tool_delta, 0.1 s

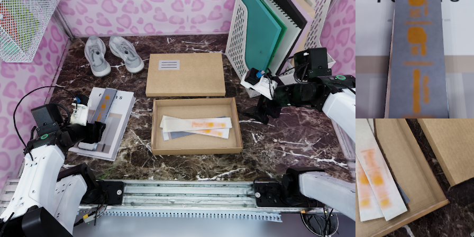R 197 550 365, -59 71 38, 41 -13 90, 89. L -320 647 343, 13 74 66, 98 0 -20, 67. Camera 713, -4 87 49, 100 4 0

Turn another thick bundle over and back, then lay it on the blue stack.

R500500500500500500501 L501501499500502501501
